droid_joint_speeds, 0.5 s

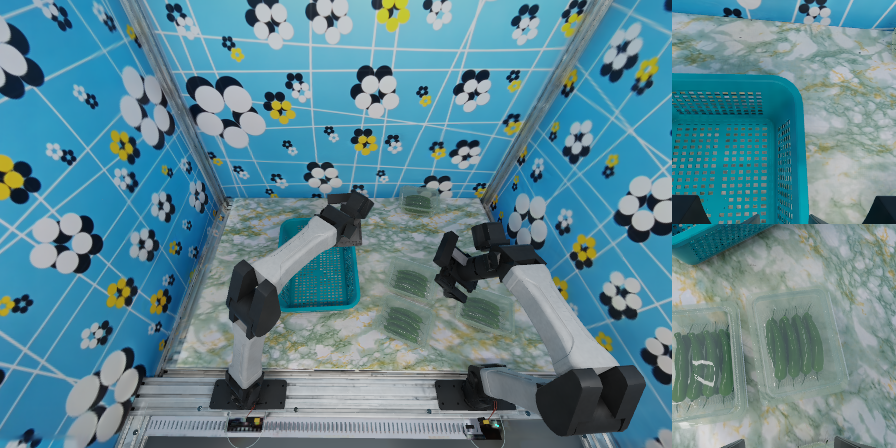R joints 4 70 65 -62 -21 -54, 248 -262 163, 33 38 -86, 86 -49 11, 73. L joints -40 113 107 -52 -22 -36, 387 35 171, 62 -3 -78, 3 -100 6, 40. Camera -123 60 875, 64 1 -77, 0 -100 -1

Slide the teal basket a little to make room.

[0.03, 0.01, -0.02, -0.05, -0.01, -0.11, 0.00, -0.05, 0.15, 0.20, -0.09, -0.01, -0.07, 0.46]
